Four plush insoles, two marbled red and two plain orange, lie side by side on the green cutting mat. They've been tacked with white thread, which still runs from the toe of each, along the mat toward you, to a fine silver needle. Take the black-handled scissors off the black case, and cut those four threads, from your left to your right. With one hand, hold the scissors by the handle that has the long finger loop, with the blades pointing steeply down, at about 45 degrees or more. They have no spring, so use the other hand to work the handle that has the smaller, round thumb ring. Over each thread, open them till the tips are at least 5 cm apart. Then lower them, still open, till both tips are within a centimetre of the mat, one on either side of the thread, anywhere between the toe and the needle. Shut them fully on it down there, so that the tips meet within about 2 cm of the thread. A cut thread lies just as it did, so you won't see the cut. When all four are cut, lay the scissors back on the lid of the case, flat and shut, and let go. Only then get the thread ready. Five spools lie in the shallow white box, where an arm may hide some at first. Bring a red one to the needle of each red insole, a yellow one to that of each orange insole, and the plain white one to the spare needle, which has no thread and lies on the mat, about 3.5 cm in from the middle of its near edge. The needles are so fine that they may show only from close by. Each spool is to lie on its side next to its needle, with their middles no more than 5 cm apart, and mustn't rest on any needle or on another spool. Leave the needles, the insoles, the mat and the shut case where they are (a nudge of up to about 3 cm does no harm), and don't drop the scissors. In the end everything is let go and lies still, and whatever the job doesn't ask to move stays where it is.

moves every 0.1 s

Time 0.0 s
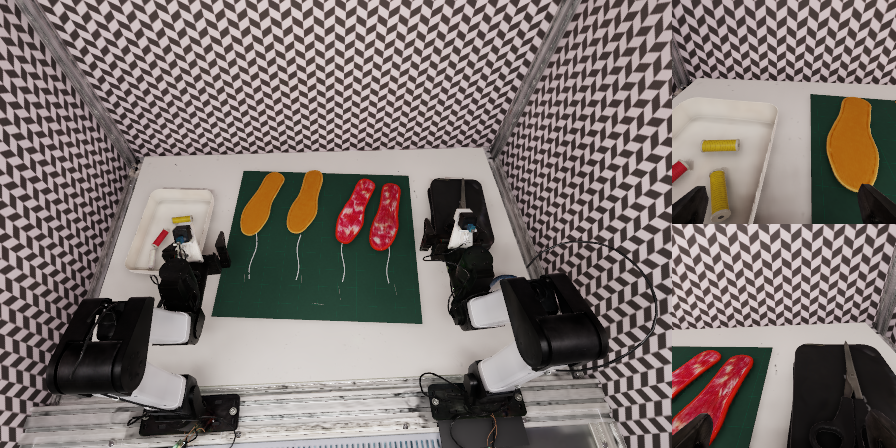C557 R571686377496511599600502504094 L422692368491520598600498509093

R510505495495503500460
R520511490489506500460
R530514485484508500468
R532516482482509501489
R521519486484506501494
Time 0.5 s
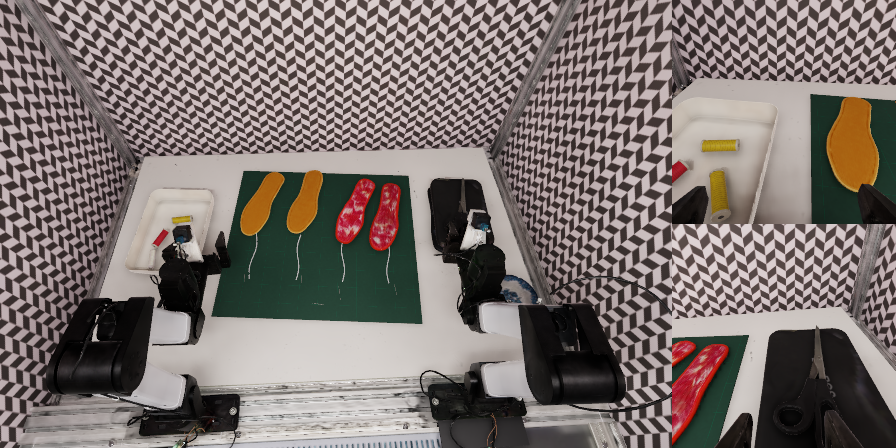C557 R580687373505522597600501494044 L422692368491520598600498509093

R517525488483504501500
R515524491484504501500
R517517492487505501500
R512506497492503501500
R507502502496501501500
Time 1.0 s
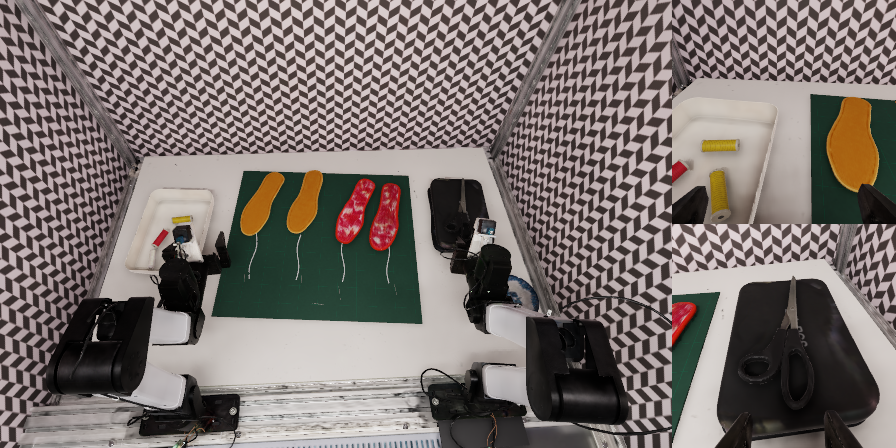C557 R586697368511541591599500488044 L422692368491520598600498509093

R505501506
R503500508501500500500
R502500509
R502495511503500499500
R503492512505501499500
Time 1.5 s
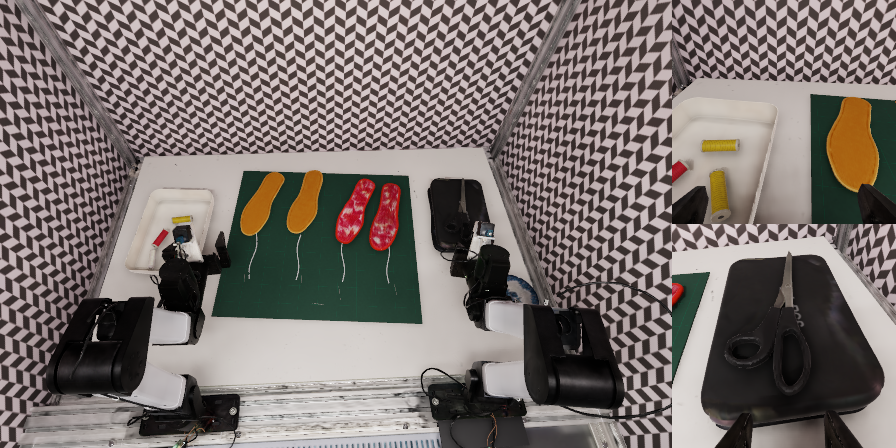C557 R587703368511547588599500487044 L422692368491520598600498509093

R504492513505501499500
R504489512505501499500
R503486512506500499500
R503483511507500499500
R503484511507500499500
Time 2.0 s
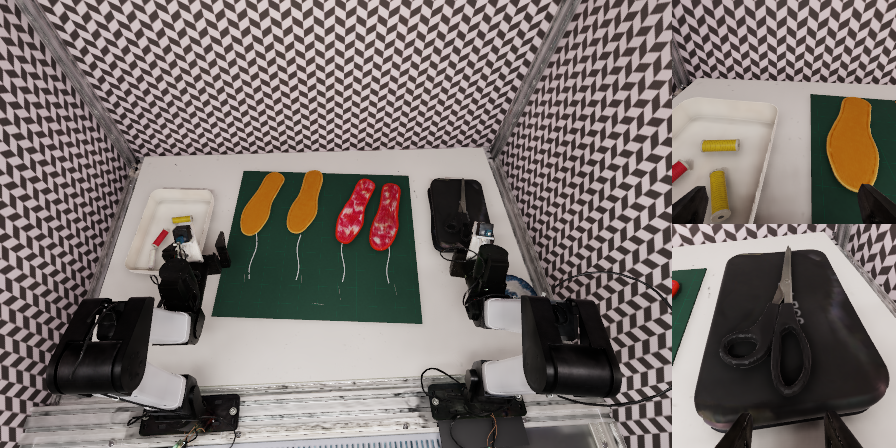C557 R588704368511547587599500487044 L422692368491520598600498509093

R502485510506500499500
R502486510505500499500
R502487508505500499500
R501491505503500499500
R500496502
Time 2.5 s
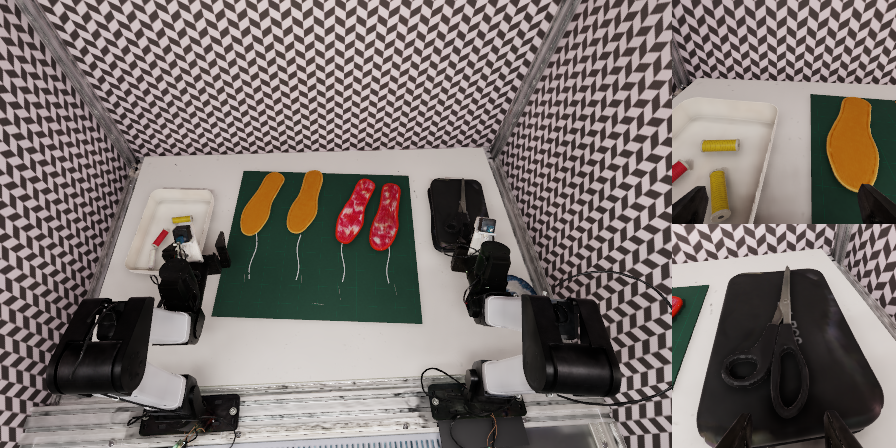C557 R588701371512543589599500487044 L422692368491520598600498509093

hold
hold
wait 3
R501504504
R502506508
R502509511
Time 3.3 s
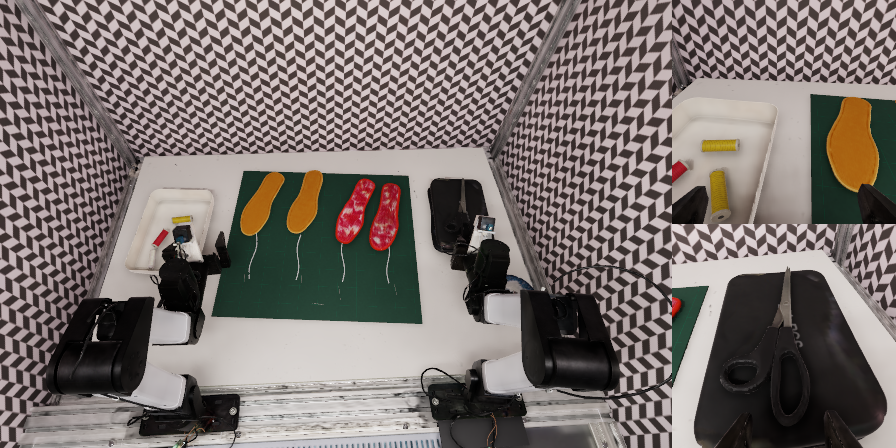C557 R588702372512543589599500487044 L422692368491520598600498509093

R502507508
R502503507
R502502507
R503504508
R503506508
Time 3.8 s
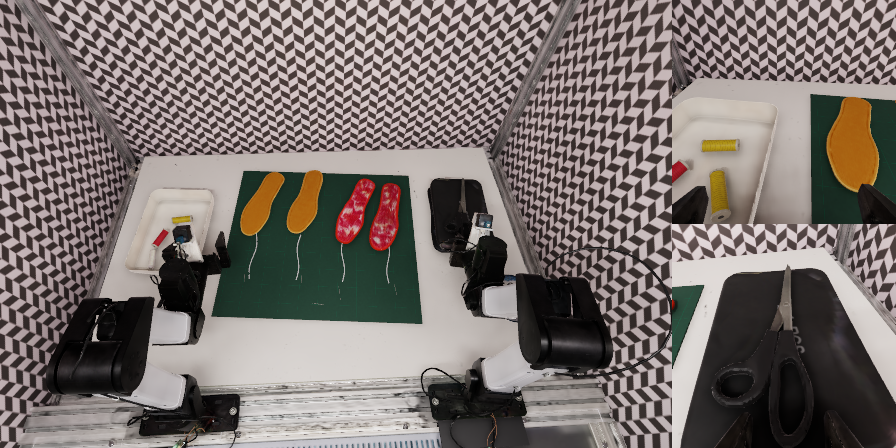C557 R589704375512543589599500487044 L422692368491520598600498509093

R503506508
R501504506
R501502504
hold
hold
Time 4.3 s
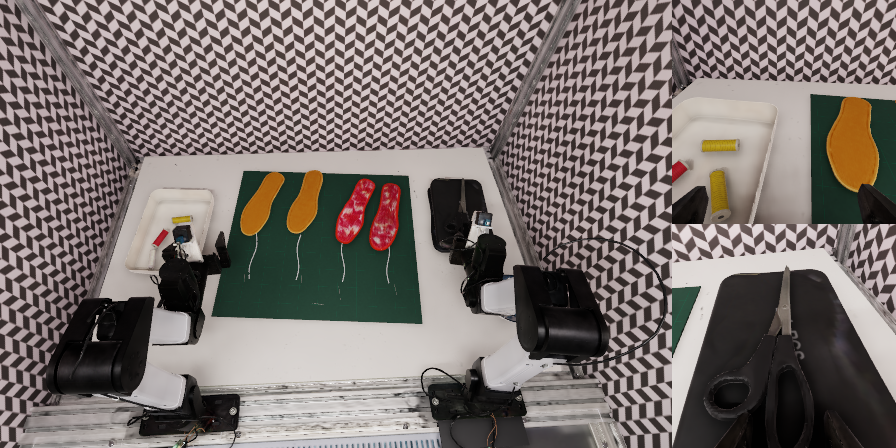C557 R589704377512543590599500487044 L422692368491520598600498509093

R500502500
R500503500
R500503499
R500502499
hold
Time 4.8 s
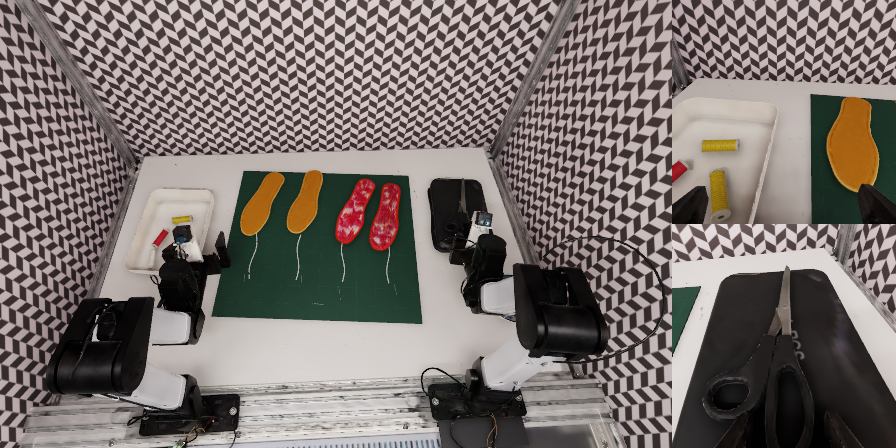C557 R589705377512543590599500487044 L422692368491520598600498509093

hold
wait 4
R500501499500500501460
R500501499500500501460
R500501499500500501473
R500501499500501500473
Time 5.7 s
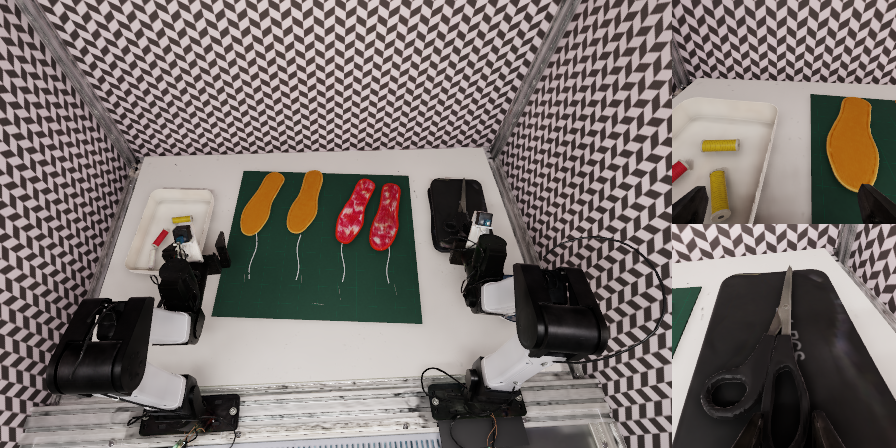C557 R589704377512543590599500487029 L422692368491520598600498509093

R500501499500501500473
hold
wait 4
R501488499
R501474499
R493465494498498500490
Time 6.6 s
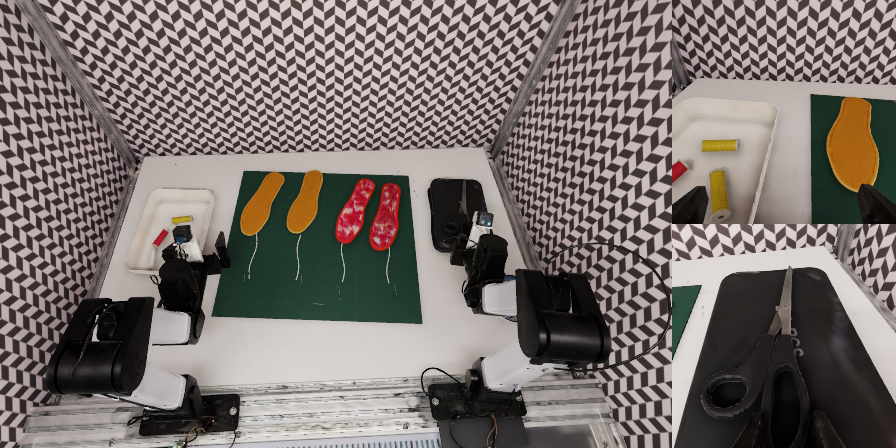C557 R589703376512544589599500487029 L422692368491520598600498509093

R485458493497496500490
R475464489494492499490
R466476484490490499490
R462487478487489499490
R462491476486489499490
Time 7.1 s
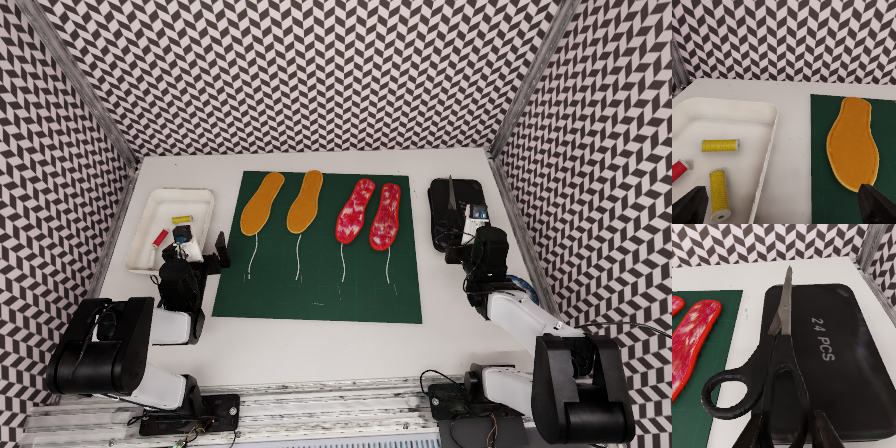C557 R578692370502549587600500498029 L422692368491520598600498509093

R463488478486489498490
R463483479488489498490
R463481480488490498490
R463481480488490499490
R463481480488490499490
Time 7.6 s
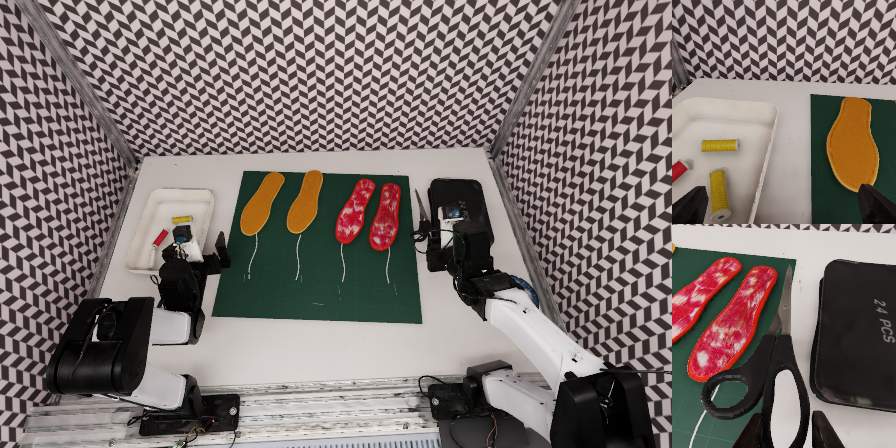C557 R562688363489563577599499515029 L422692368491520598600498509093

R464480481489490499490
R463480481489490499490
R463480482489491499490
R462481484488491499490
R462484484488491498490
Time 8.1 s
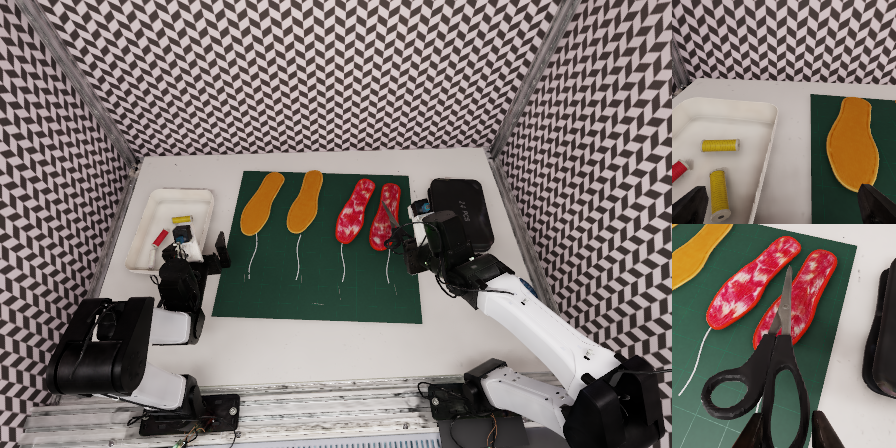C557 R545682357478573565595501531029 L422692368491520598600498509093

R463485485488490498490
R463485485488490498490
R462484486488490499490 L509495492496503496460
R460483486488490499490 L518489484492506492460
R458484486488489500490 L527483477488509487471
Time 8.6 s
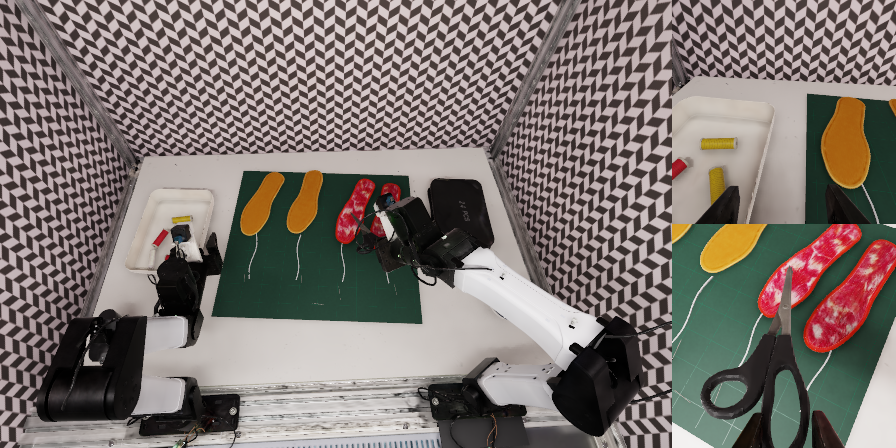C557 R528678353473581551590503543029 L424687366494521598600495507053

R458485486487489500490 L533487473484511485491
R458486487487488500490 L535499471478512484495
R458486487487488500490 L536503471476513483500
R458487486487488500490 L536502469475513483500
R458487486487488500490 L536500468476513483500
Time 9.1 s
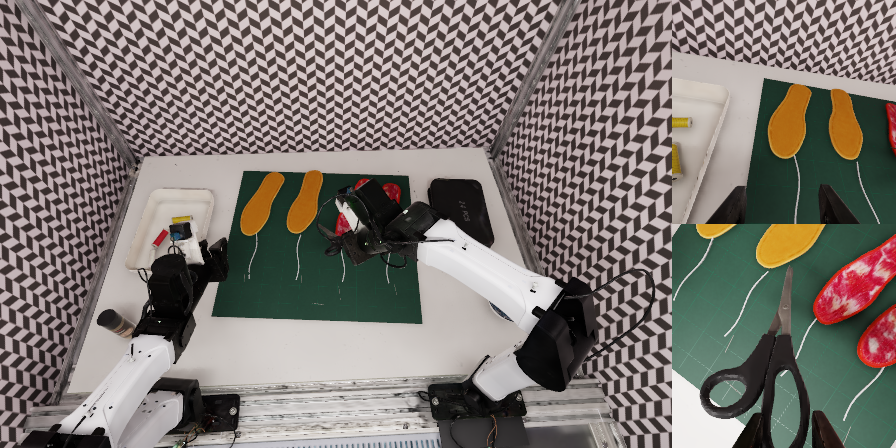C557 R510675352467587536583509555029 L436680356513535593597476496046

R459489486487488499490 L537496467477513483500
R459489486487488499490 L536492466478513483500
R459490486486488499490 L536489466479513482500
R460491485486487499490 L535486466480512482500
R475493485489490499490 L526490474485509487500
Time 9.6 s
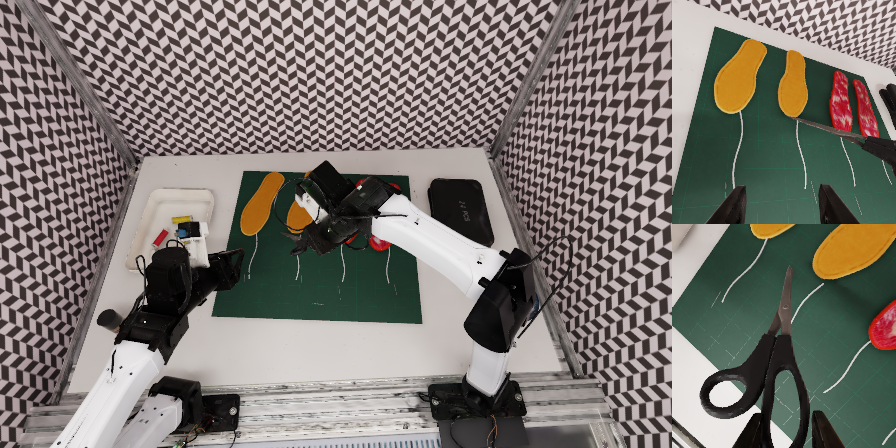C557 R491673352463591521576516563029 L449675346534550580589456489046

R480494483489491498490 L524490475486508488500
R483494483490491498490 L522489478488507489500
R478491486491490499490 L522484479490508489500
R484494485492491499490 L517483484493506490500
R489495484492492498490 L515484486495505491500
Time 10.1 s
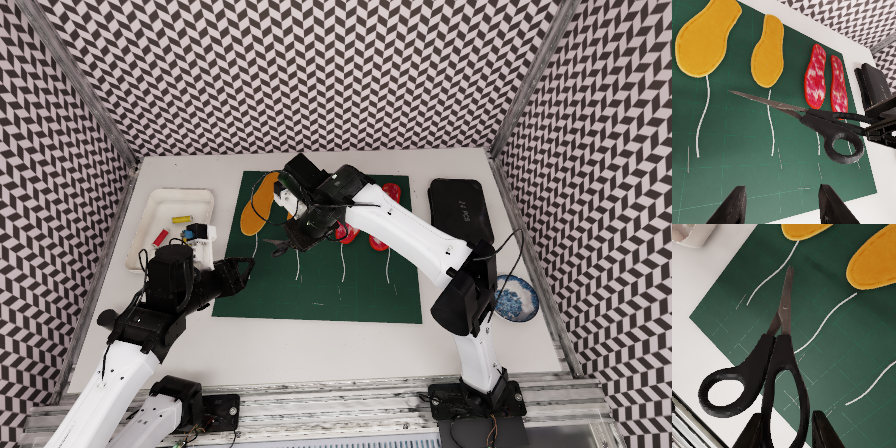C557 R482673352463592512572520567029 L455674340545556570583445490046

R493495484493493498490 L514485487495505492500
R492494486494493499490 L514484488496505493500
R493495486494493499490 L512482490498504494500
R493495486494493499490 L512483491498504494500
R493495486494493499490 L511485491498504494500
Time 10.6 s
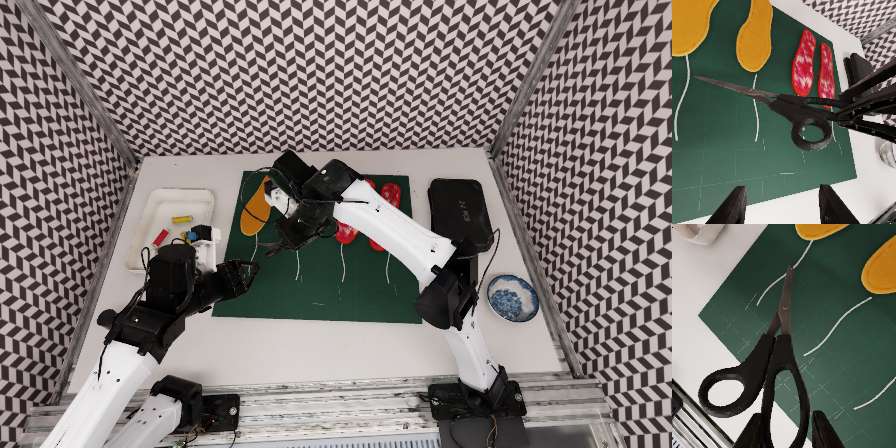C557 R478672352463593507570522568029 L459672337551557564579439491046

R494495486494493499490 L510484492498504494500
R495495485494494499490 L510484493499504495500
R499496485495495499490 L508485494500503496500
R502496484495495498490 L507487496501503497500
R503496485495495498490 L505488497501502497500
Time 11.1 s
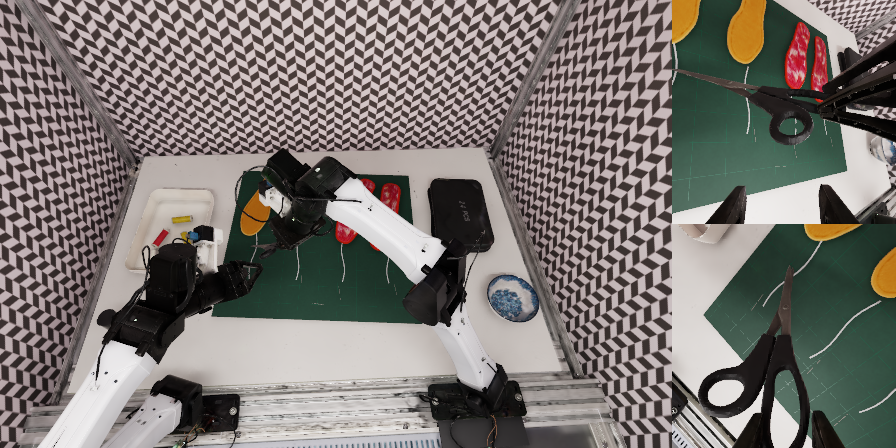C557 R476672351463593505568523569029 L460671335554557562577437492046

R502495486496496499490 L504487498502502497500
R502496487496496499490 L504487498502502497500
R503496487496496499490 L504488498502502498500
R502496488497496500490 L503489499502501498500
R501497492498497500490 L502492499
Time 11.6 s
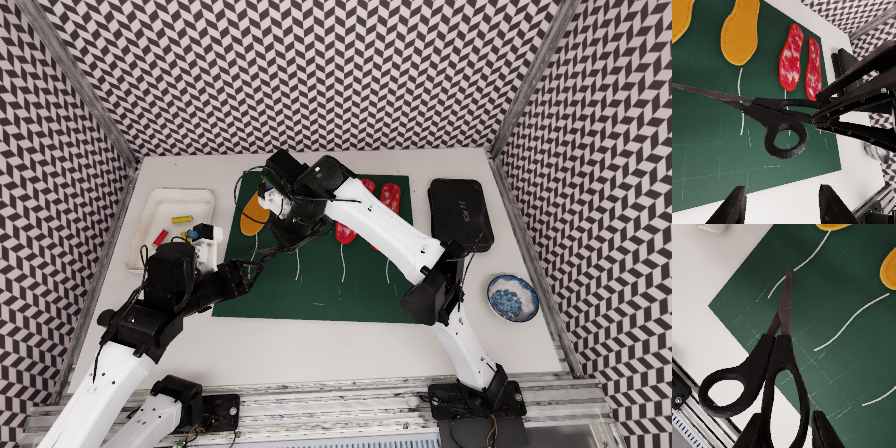C557 R476672349464593501567525570029 L461669335555555562576436490046

R501498496 L501496499
R501498498
R500498500
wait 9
L505504506501501499500
L509507510
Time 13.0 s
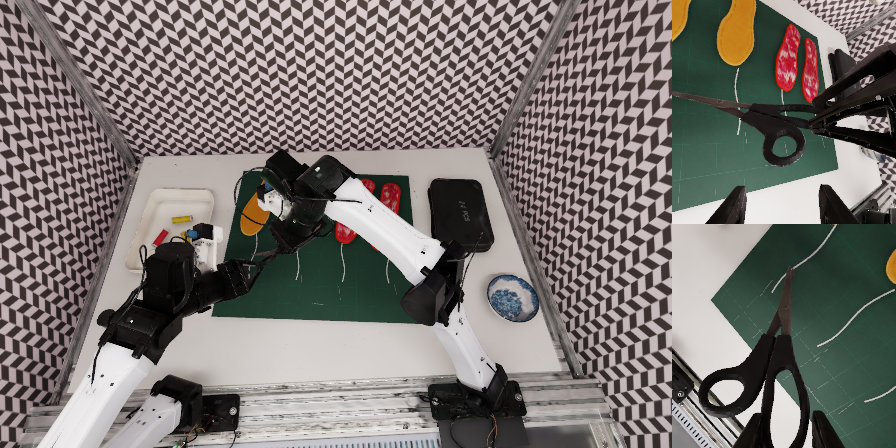C557 R477671348464593500566525571029 L462668335557554562575435489046

L512509513502501498500
L509510511
L506511511
L504512510501499499500
L504511510
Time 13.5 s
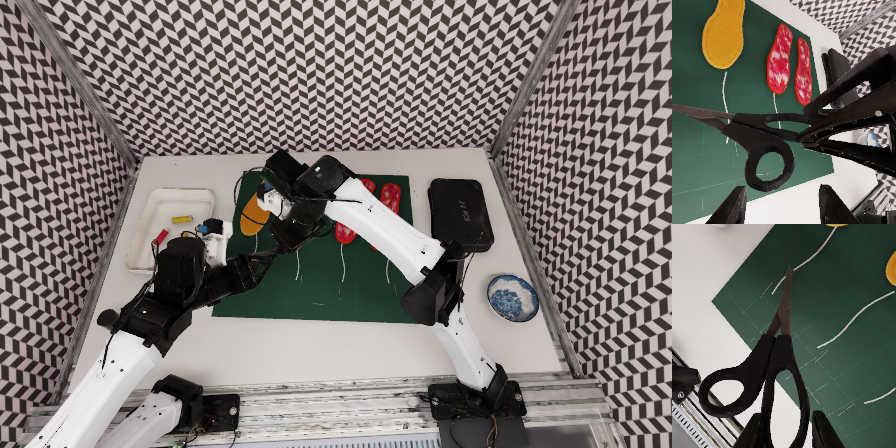C557 R476671348464593500566525571029 L466669338559553561573433487046

L504513510501499499500
L505513509
L505512509502499499500
L503511507
L501510506
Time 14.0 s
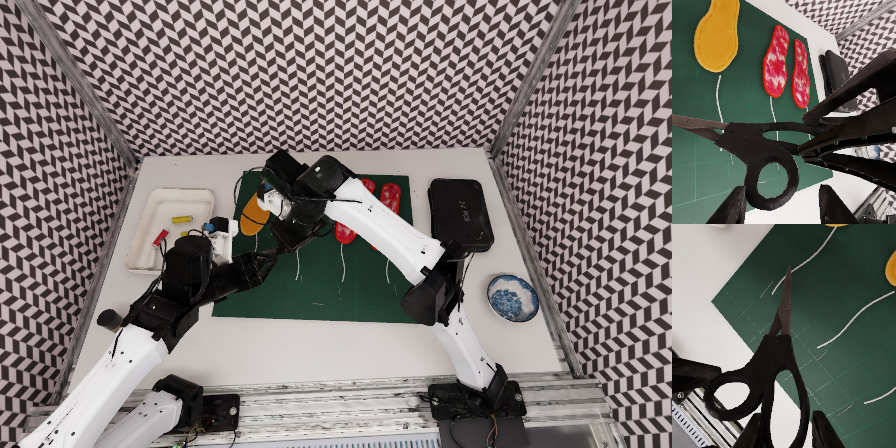C557 R476671348464593500566525571029 L468671340560551561572432485046

L499509505
L499509504
L498510503
L498511502
L498509501
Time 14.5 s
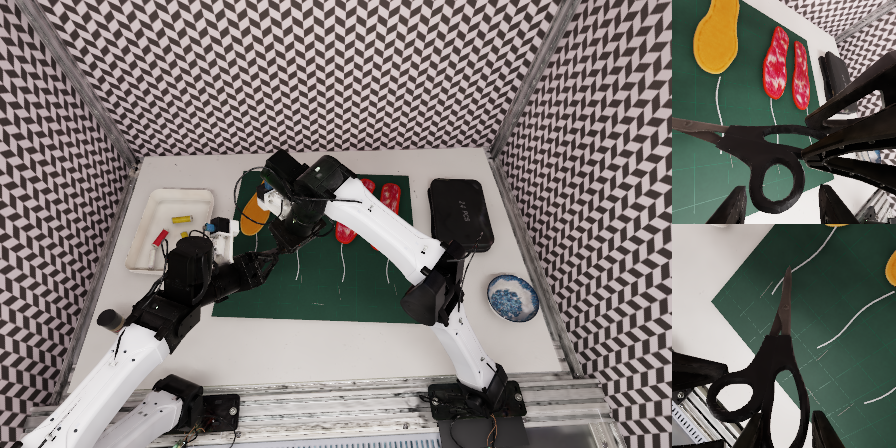C557 R476671348464593500566525571029 L468672341560550562572432485046

L499505501
hold
hold
hold
hold
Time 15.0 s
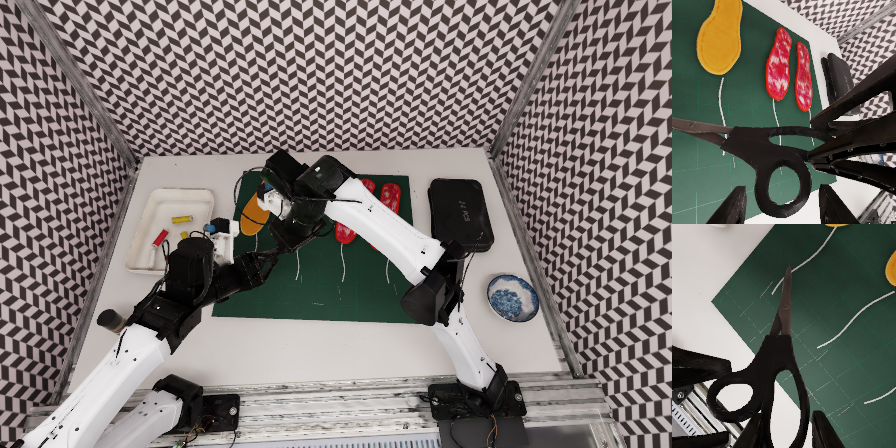C557 R476671348464593500566525571029 L468672342560550563572433485046

hold
L501501502
L502501504
L502500504
L501498503
L501495502
L501495502
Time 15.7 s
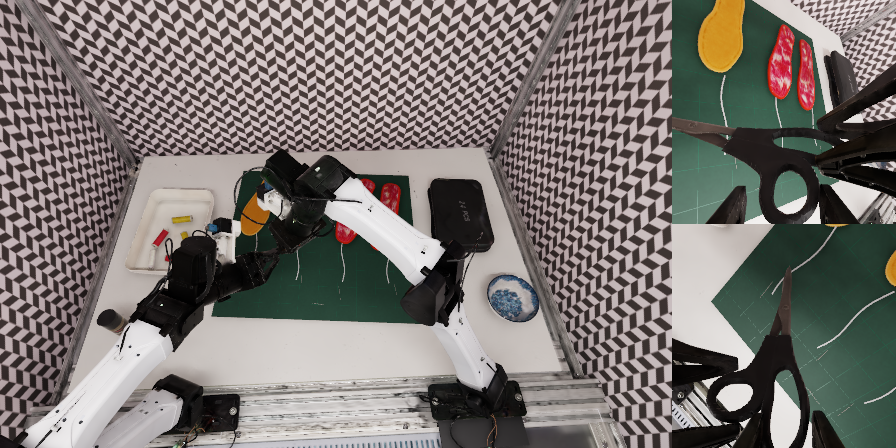C557 R476671348464593500566525571029 L468674342559552562573433486046

L500495501
L500495501
L500496501
L500496501
L500496501
L500496501
L500496501
L500496501
L500496501
L500496501
L500497501
L500498501
hold
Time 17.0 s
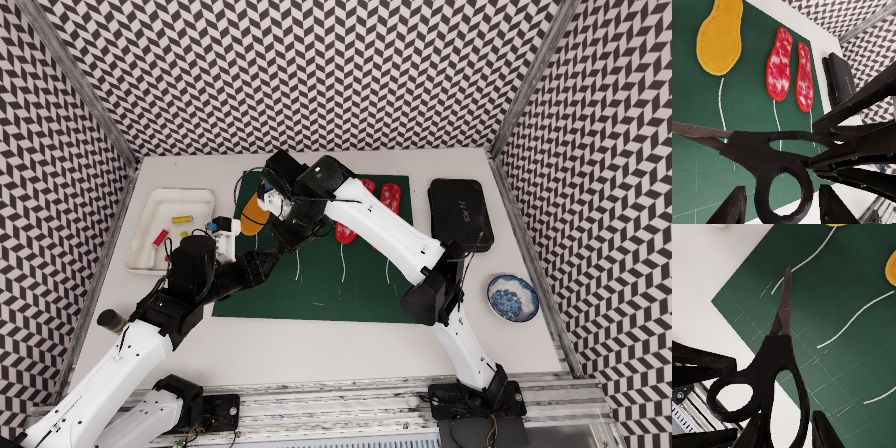C557 R476671348464593500566525571029 L468673343560551562572433486046

hold
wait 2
L500500500500500500460
L500500500500500500460
L500500500500500500467
L500500500500500500467
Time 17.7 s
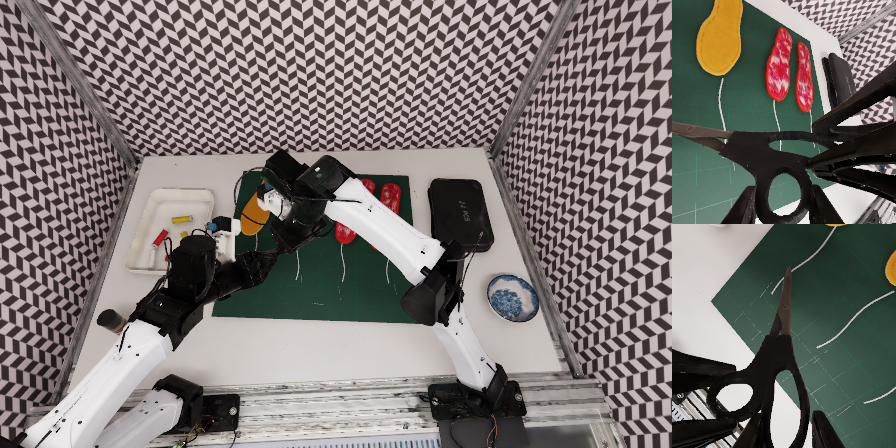C557 R476671348464593500566525571029 L468673343560551562572433486034

L500500500500500500467
R498500499499499502490 L496499494503506496490
R496500499499498504490 L491498488507512492490
R495500498498497505490 L485500482510517488490
R498499497497497505490 L484499479513521484490
R500497497498497505490 L484499480515522483490
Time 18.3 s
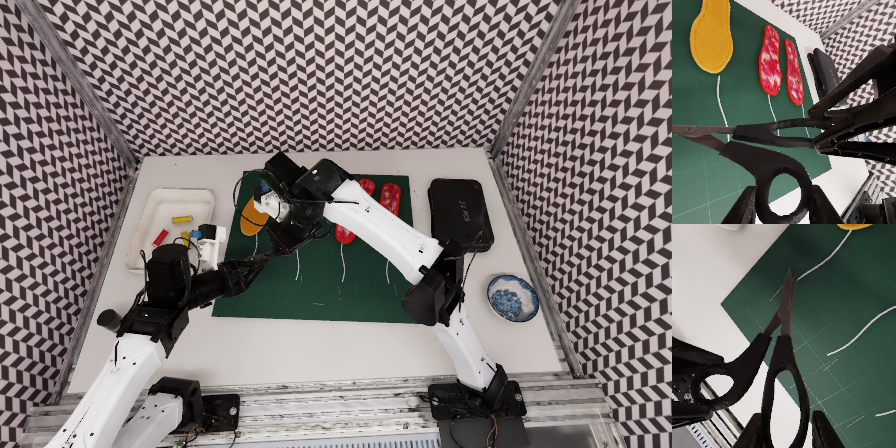C557 R473673347460591497563530572029 L461675339570540558563427474034

R501498497497497505490 L485500480516524483490
R501498495497496504490 L485501481516524483490
R501498496496496504490 L484502482516523484490
R503498495496496503490 L492500484513518487490
R504499494497496502490 L496501485511515490490
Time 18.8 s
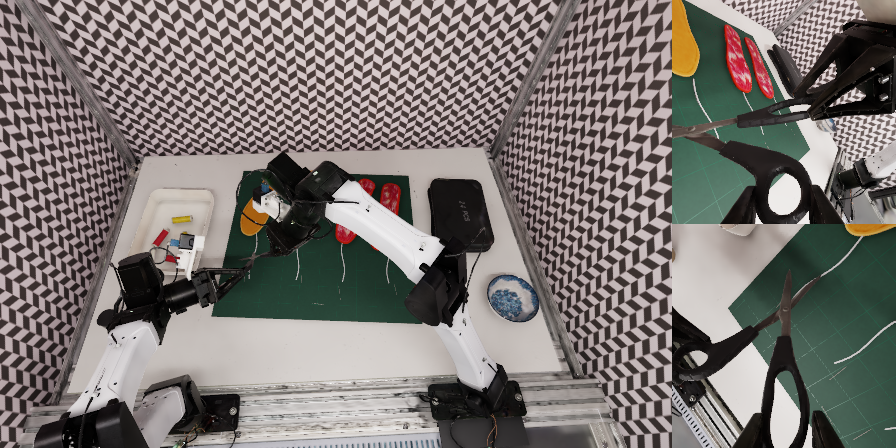C557 R472674348456589495560534572029 L453677336586520548544423454034

R503498494497496502490 L497502486509512492490
R502502496498497502490 L497506488508511492490
R501503497499497503490 L499507490507509494490
R501503496499497503490 L501505490506506495490
R503501497499497502490 L503503490505505496490
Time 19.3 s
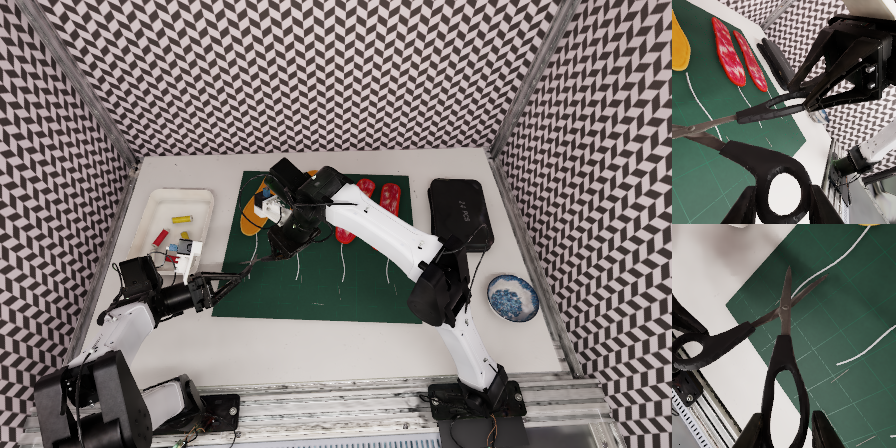C557 R472678347455589492559536572029 L451682335589515542537423449034

R503498498500497502490 L503500491505504496490
R503499498 L504501492504504495490
R503501497 L504502493503503495490
R503502497499498501490 L504503493503503495490
R504502497 L504503492502503494490
